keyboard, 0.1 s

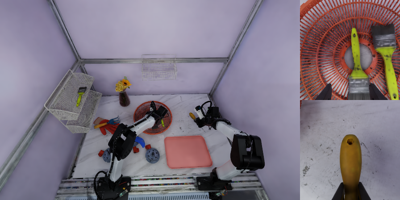R 361 827 514, -27 78 56, 90 1 43, 20. L 19 820 520, -12 81 57, 99 4 15, 52. Camera 906, 0 75 66, 100 0 0

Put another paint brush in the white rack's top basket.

R> x20 L> d1 f1 w2 x1
